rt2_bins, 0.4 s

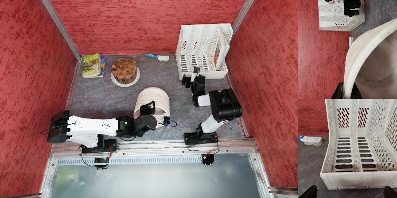R 393 -306 114, 95 -9 -30, -8 -100 3, 89. L 149 -24 230, 84 -44 -31, -32 6 -95, 9. Camera -198 18 957, 46 -3 -89, -8 -100 -1

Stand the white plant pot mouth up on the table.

0 128 128 128 128 128 128 0 138 127 138 133 180 130 255
